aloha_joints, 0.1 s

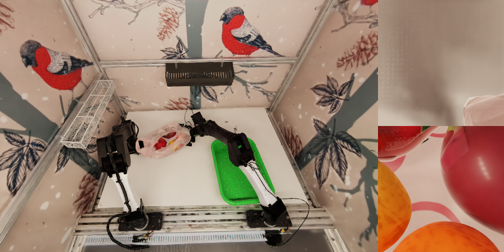R joints 32 153 129 -31 -39 -43, 468 113 33, 3 76 -65, 100 -5 -1, 90. L joints 13 120 83 -53 2 -5, 374 385 24, 0 -2 -100, 30 -95 2, 6. Camera -110 65 880, 63 0 -78, -2 -100 -2
[0.227, 2.089, 1.444, -0.922, 0.040, -0.080, 0.06, 0.553, 2.678, 2.256, -0.547, -0.679, -0.748, 0.96]

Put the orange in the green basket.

[0.227, 2.089, 1.444, -0.922, 0.040, -0.080, 0.00, 0.554, 2.687, 2.262, -0.541, -0.675, -0.739, 0.95]
